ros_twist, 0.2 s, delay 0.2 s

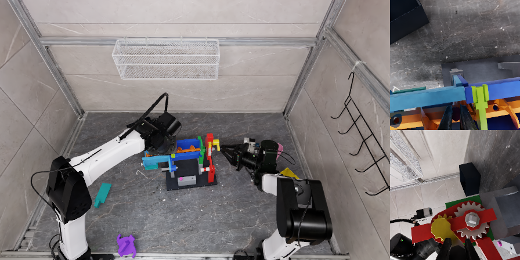R 384 -189 165, 57 80 -17, -25 -3 -97, 15. L 385 43 161, 43 -5 -90, 2 -100 7, 11. Camera -115 -77 873, 65 1 -76, 1 -100 0

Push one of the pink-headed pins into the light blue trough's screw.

right_twist: {linear: {x: 0.000, y: 0.000, z: 0.000}, angular: {x: 0.00, y: 0.00, z: 0.00}}
right_gripper: {position: 0.013}
left_twist: {linear: {x: 0.003, y: 0.001, z: 0.000}, angular: {x: -0.01, y: 0.01, z: 0.01}}
left_gripper: {position: 0.000}
